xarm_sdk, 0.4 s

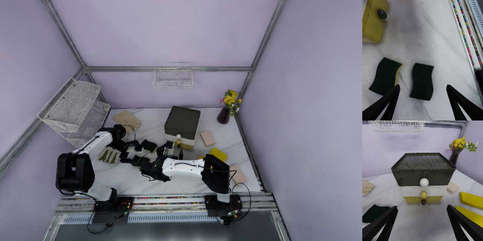R 249 -26 189, 92 -28 -28, -29 -96 0, 94. L 241 198 106, -13 -55 -82, -98 20 1, 90. Camera -122 -59 891, 63 -2 -77, -2 -100 1
right.set_servo_cartesian([249.0, -25.7, 189.4, 179.5, -74.0, -16.4])
right.set_gripper_position(839)
left.set_servo_cartesian([240.8, 198.1, 105.7, 179.0, -34.6, -101.0])
left.set_gripper_position(807)

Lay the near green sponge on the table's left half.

right.set_servo_cartesian([248.1, -27.7, 187.3, 176.8, -73.9, -13.8])
right.set_gripper_position(850)
left.set_servo_cartesian([241.3, 198.0, 105.6, 179.1, -34.6, -101.0])
left.set_gripper_position(816)
